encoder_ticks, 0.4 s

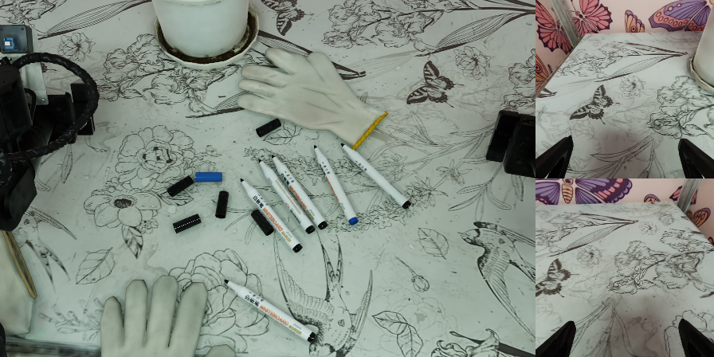R joints 1 87 20 39 10 3, 368 -320 71, 87 -14 -47, -15 -99 3, 92. L joints -2 90 19 48 -11 1, 374 326 78, 90 16 -40, 14 -99 -8, 92. Camera -108 -5 703, 51 4 -86, 7 -100 0
2064,3041,2272,2496,2157,2085,92,2024,3073,2262,2590,1925,2063,92

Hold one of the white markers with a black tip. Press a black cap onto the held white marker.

2096,2993,2311,2333,2152,2060,32,1953,2987,2300,2363,1874,2016,32
